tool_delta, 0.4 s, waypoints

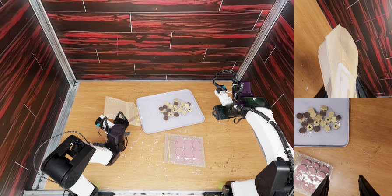R 342 692 465, -12 88 47, 97 0 24, 45. L -146 765 492, -11 19 98, 47 -85 22, 37. Camera 899, 0 78 63, 100 0 0

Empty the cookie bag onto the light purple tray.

R500500500500500500501 L559423520503463458495
